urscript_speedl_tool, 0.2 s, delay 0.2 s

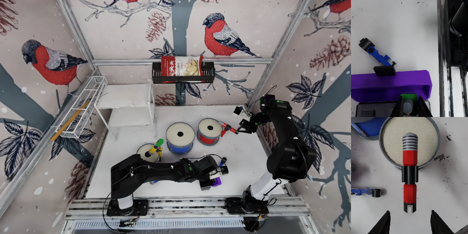R 368 657 484, -39 89 24, 52 -1 85, 50. L 192 774 243, 63 77 11, 9 7 -99, 18. Camera 879, 0 76 65, 100 0 0

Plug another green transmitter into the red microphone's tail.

speedl(in_tool([0.000, 0.000, 0.000, 0.00, 0.00, 0.00]), a=5) # right
rq_move(117) # right
speedl(in_tool([0.020, -0.005, -0.006, 0.01, 0.07, 0.01]), a=5) # left
rq_move(172) # left
